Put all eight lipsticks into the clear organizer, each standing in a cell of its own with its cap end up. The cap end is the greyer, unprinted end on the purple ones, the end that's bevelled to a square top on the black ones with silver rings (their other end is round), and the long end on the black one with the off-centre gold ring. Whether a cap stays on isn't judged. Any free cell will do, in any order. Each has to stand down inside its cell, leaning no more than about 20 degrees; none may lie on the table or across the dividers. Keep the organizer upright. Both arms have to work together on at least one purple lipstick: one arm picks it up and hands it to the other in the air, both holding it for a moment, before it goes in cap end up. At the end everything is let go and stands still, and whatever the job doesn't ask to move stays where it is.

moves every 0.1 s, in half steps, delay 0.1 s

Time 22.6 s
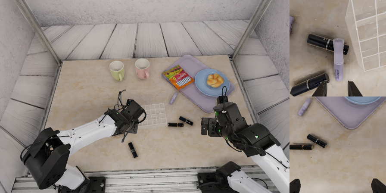C558 R569670322503582557600499496094 L478704333503593537599502485026

L505542505493498497500
L508538507495500497500
L508532509
L508532510
L504532509495500497500
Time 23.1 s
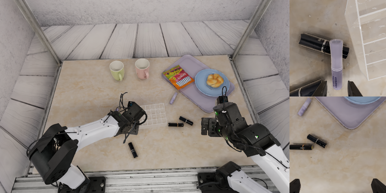C558 R569670322503582557600499496094 L478710334503593536599502485026

L504530509493500497500
L502528508493500497500
L501524506
L501522504
L501524504
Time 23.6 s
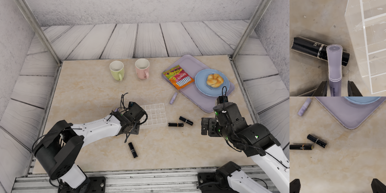C558 R569670322503582557600499496094 L479713335504593536599501486026

L498522502
L498520500
L498514498
L498514498
L498514498
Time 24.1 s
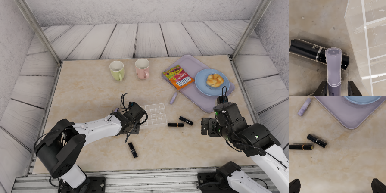C558 R569670322503582557600499496094 L479714336504593536599501487026

L497512497
L500508498
hold
hold
hold
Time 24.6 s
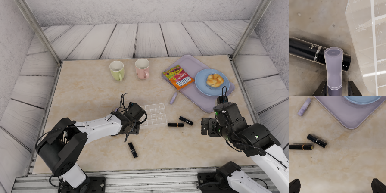C558 R569670322503582557600499496094 L479716336504594533599500486026

hold
hold
R498496500493502508460 L500498500502500500483
R498492500489504517460 L500498500502500500483
R490488500483504526460 L500498500502500500491
R479484498478500533476 L500500500500500502494
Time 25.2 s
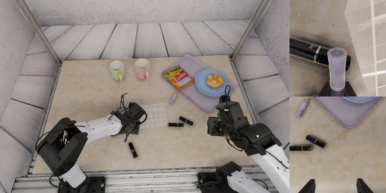C558 R570670323502583555600503491050 L479716336505594533599500485016

R469488496475496538485 L498476500500500502494
R464492493474496540500 L498454500500500502494
R458494493476494540500 L500436502511508502490
R452494494476494542500 L508418507520518500490
R450496494476496542500 L514408507531530500490
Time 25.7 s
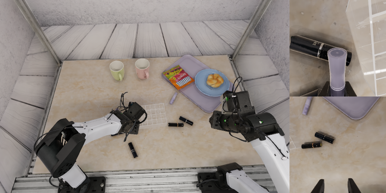C558 R568669324488589543597520484031 L478713335504594533599501484016

R450494496477498544500 L518412506535536503490
R446496497475500544500 L525424503538540506490
R446494497475502544500 L529436502539542508490
R442496498475502546500 L538444504540542508490
R443494500475504546500 L544444507542540505490
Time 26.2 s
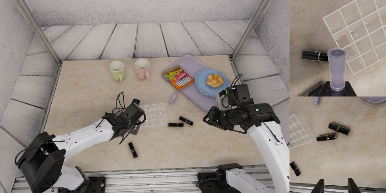C558 R562671325469590530590538478031 L482700335513587548593506463016

R441496500475504546500 L551444510544540503490
R442496504475504546500 L555446511545540501490
R440498507477506546500 L562448511547540498490
R440500507477506546500 L566450511547542498490
R440504505475506546500 L570450512548542496490
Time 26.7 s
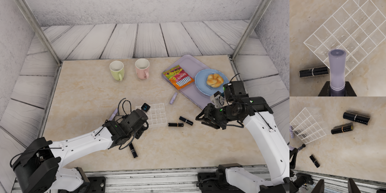C558 R554673327451585520579553468031 L491696335524577560579520442016

R439506503473506547500 L572450513548542494490
R440506505473506547500 L574454511548542494490
R442504504474504549500 L576456510547542492490
R442500504474504549500 L575462509548542494490
R442500504474504549500 L575468507546542494490
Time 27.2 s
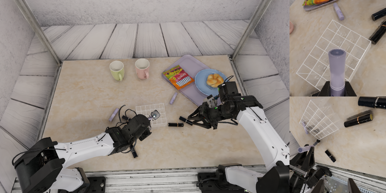C558 R546676328434574511563563456031 L501693336540563567562535430016

R443498502474506549500 L574468503545544492490
R447496503475506546500 L574466501543544491490
R457490501481502537500 L561464497534536489490
R459488500481500537500 L556460496534536489490
R461488498481500537500 L550460495532536489490
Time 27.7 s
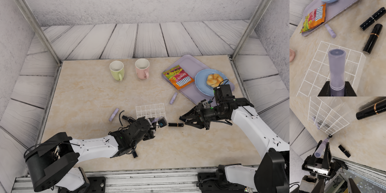C558 R540679330420560507547569444031 L509694337553550568545551427016

R464494493481500535500 L546466496530534489490
R466492493479500535500 L540470496531534491490
R466488495479500535500 L536470496531534491490
R466488495481498535500 L533470499530532489490
R470488492480498533500 L528468498529530490490
